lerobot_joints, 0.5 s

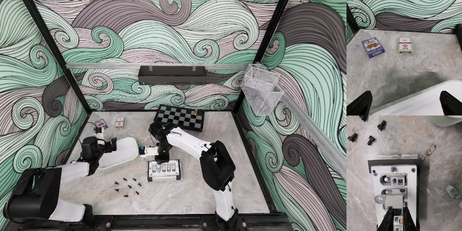R joints 43 113 93 -65 -14 -47, 259 0 112, -9 24 -97, 100 3 -9, 13. L joints 1 84 27 31 0 -3, 392 309 114, 90 1 -43, 4 -100 5, 91. Camera -123 -65 854, 69 -1 -72, 0 -100 1
{"right_j1.pos": 43.5, "right_j2.pos": 113.1, "right_j3.pos": 93.4, "right_j4.pos": -64.9, "right_j5.pos": -14.0, "right_j6.pos": -46.8, "right_grip.pos": 14, "left_j1.pos": 1.4, "left_j2.pos": 83.5, "left_j3.pos": 26.7, "left_j4.pos": 30.9, "left_j5.pos": -0.3, "left_j6.pos": -3.2, "left_grip.pos": 100}

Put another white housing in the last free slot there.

{"right_j1.pos": 43.0, "right_j2.pos": 113.6, "right_j3.pos": 91.4, "right_j4.pos": -62.5, "right_j5.pos": -14.0, "right_j6.pos": -47.2, "right_grip.pos": 0, "left_j1.pos": 1.4, "left_j2.pos": 83.5, "left_j3.pos": 26.7, "left_j4.pos": 30.9, "left_j5.pos": -0.3, "left_j6.pos": -3.2, "left_grip.pos": 100}
